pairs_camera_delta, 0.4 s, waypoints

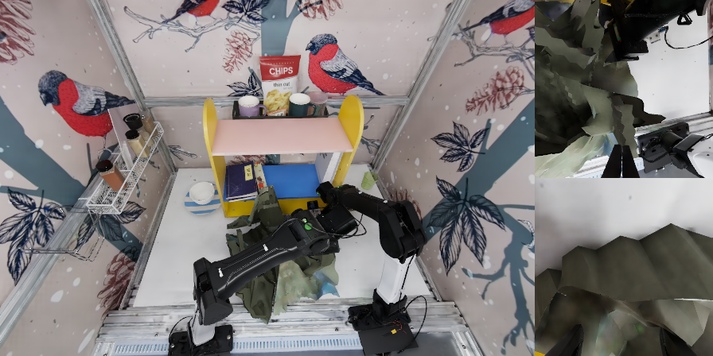R 191 232 915, -42 74 53, 21 65 -73, 60. L 164 202 666, 29 33 90, 95 -18 -25, 0. Camera 890, 0 -67 -74

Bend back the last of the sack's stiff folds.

R: position x=+14 y=+23 z=+13 rotation rx=-2.2 ry=+3.1 rz=-3.8 grip=+2 | L: position x=-59 y=-3 z=+7 rotation rx=+1.2 ry=-0.4 rz=+15.6
